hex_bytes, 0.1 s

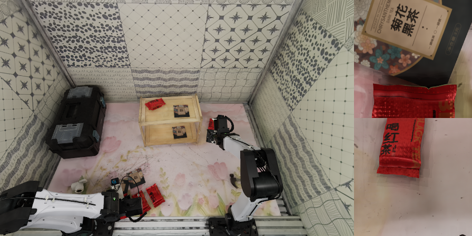R 234 812 526, 11 79 60, 99 -2 -16, 70. L -233 865 191, -12 93 35, 96 2 29, 50. Camera 882, 1 78 63, 100 -2 0

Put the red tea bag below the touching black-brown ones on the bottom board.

7AE7E47BA8258207D43D185581879480280080987E
